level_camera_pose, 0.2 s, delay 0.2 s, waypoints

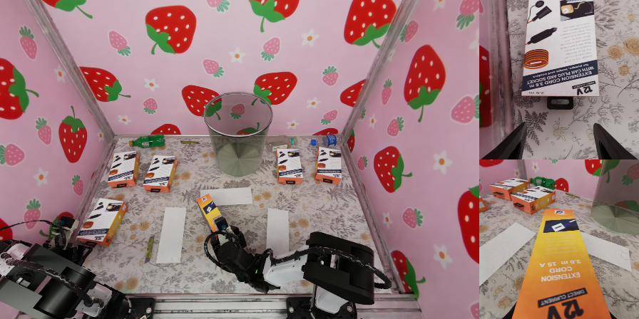R -66 786 336, -45 36 82, 87 -4 49, 50. L -533 809 284, 9 82 56, 99 0 -16, 72. Camera 885, 0 77 63, 100 0 0
R484696334455536582587496549050 L367702321509582556599500484072

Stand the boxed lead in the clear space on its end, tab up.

R486694334463556574588495548037
